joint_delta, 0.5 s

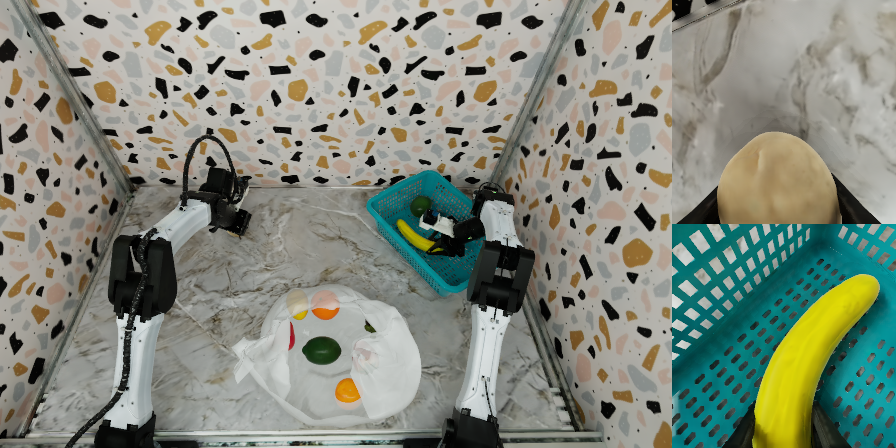R joints -17 154 138 -76 -40 -93, 511 -343 17, 15 63 -76, 97 -24 -1, 36. L joints -10 141 117 -36 -2 11, 586 210 33, 50 -5 -86, -31 -94 -13, 62. Camera -121 -55 888, 63 -2 -77, -1 -100 1

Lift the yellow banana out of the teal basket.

R502498493501505498480 L499517521500501493489
